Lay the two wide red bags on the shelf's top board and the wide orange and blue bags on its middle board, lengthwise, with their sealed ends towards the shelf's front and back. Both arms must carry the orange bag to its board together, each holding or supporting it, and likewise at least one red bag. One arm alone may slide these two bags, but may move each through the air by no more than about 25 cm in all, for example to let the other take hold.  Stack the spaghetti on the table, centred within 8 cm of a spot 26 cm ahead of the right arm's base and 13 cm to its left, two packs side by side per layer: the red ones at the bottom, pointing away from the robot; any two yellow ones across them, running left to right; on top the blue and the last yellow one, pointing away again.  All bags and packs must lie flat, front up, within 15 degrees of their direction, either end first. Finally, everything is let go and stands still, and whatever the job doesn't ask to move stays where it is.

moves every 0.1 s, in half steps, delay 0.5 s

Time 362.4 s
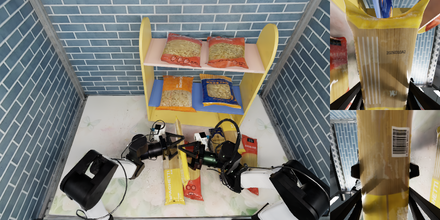C550 R513674341403502526501600498079 L518675352596501527501400501080

L496496498
L496496498
L496496498
L496496498
L496496498
L498496497
L499496498
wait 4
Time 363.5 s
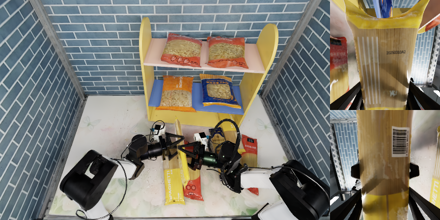C550 R513674341403502526502600498079 L518675352596501527501400501080

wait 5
R502502499500500500514
R502502499500500500514
R505502497499500498510
R507506496 L501494502
R528508488496496498500 L502494503
R547508478496494498500 L502494503
R574524487496504490500 L493504516501492506490
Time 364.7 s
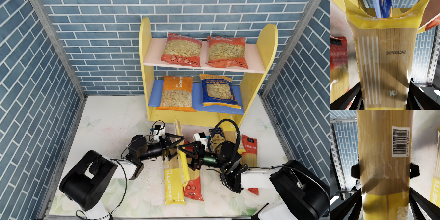C550 R513674341403502526501600498086 L518675352596502526501400501080

R585538497496510482500 L487516529504488514490
R578574527495520461500 L468534555505476527490
R567618548487528442500 L453538576512468538490
R558648563483532423500 L438534590516464544490
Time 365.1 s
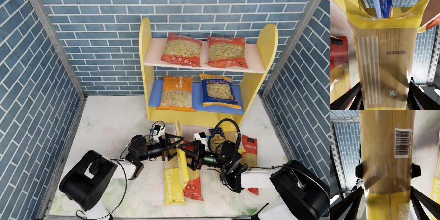C550 R514674341403501525501600498092 L517675352597502526502400501080

R559650576485536411500 L431528597519464549490
R572644566487530402500 L423524588519468554490
R583650550482524396500 L417524579516472556490
R599652516475512388500 L410522563513476558490
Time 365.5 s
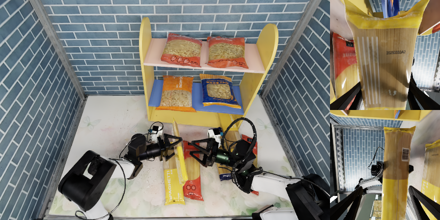C550 R527672345406504535506600505092 L514681355594511531511401502079

R608648492471502384500 L405522552511480559490
R619632464465490383500 L401518538507486561490
R628620444459480382500 L399514527503490562490
R630596429454472385500 L396510515500496561490
